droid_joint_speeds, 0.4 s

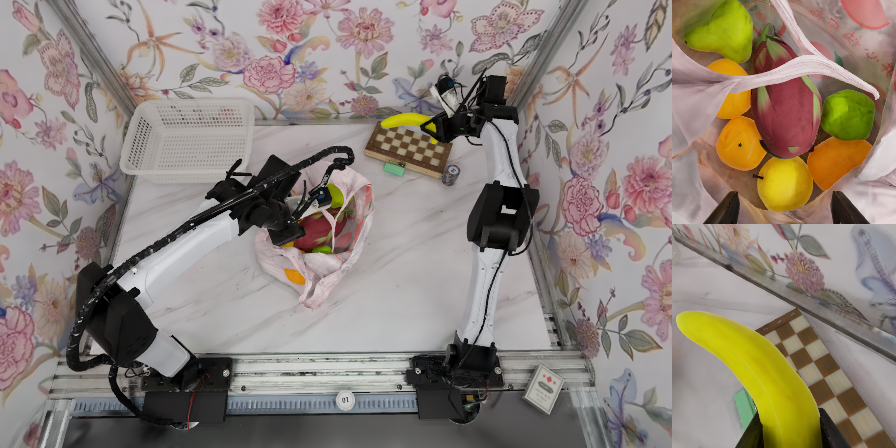R joints -9 144 137 -48 -43 -30, 606 -286 151, 52 60 -61, 64 -75 -19, 29. L joints -39 94 82 -52 1 32, 303 59 174, 31 -27 -91, -91 -36 -21, 58. Camera -89 -37 931, 46 0 -89, -1 -100 -1

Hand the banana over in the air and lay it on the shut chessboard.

[-0.03, 0.24, 0.05, 0.20, -0.01, 0.00, 0.74, 0.00, 0.00, 0.00, 0.01, 0.00, 0.00, 0.38]
